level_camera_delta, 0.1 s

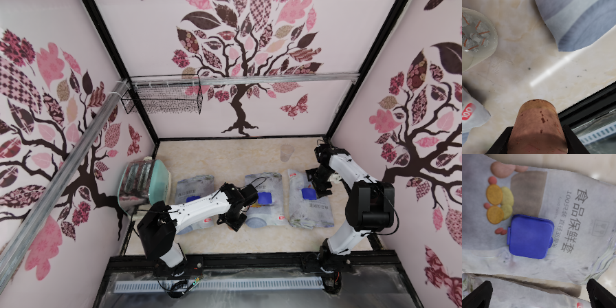R 375 803 443, 0 100 -2, 14 -2 -99, 91. L -18 802 280, -2 100 -1, 78 1 -62, 46. Camera 914, -2 77 64, 100 3 0

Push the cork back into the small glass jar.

R500500500500500500501 L491440532501505499495
